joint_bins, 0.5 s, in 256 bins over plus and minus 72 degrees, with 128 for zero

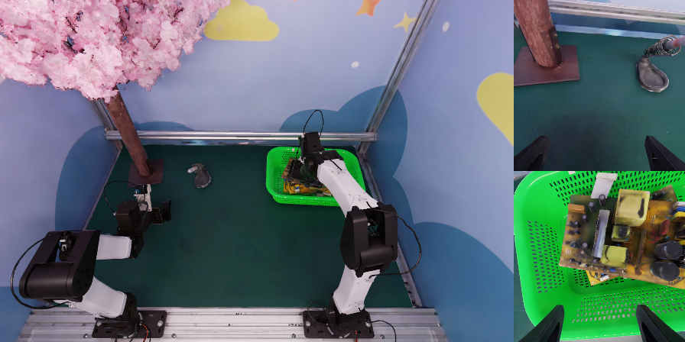R joints 11 102 88 -47 4 26, 438 -230 156, 47 2 -88, -23 -96 -15, 71. L joints 2 90 21 43 5 -3, 380 306 73, 90 -5 -43, -1 -100 8, 92. Camera -125 -54 879, 63 -1 -77, 0 -100 1

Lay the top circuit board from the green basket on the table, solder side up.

130 144 152 116 137 133 178 128 128 128 128 128 128 255
